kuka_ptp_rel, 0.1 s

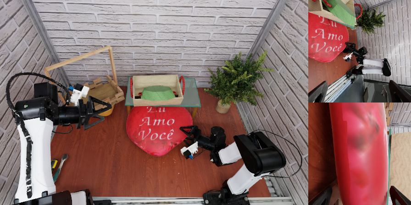R joints 7 94 14 59 -43 -107, 311 -155 74, 60 75 -28, 15 24 96, 87. L joints 11 75 94 -87 67 -7, 244 195 374, 31 -88 -37, -13 -42 90, 94. Camera -129 61 883, 63 -7 -77, -7 -100 4

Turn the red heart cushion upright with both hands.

R: PTP_REL {A1 0.34, A2 0.82, A3 0.55, A4 0.28, A5 0.14, A6 0.09}
R: GRIP(87.5)
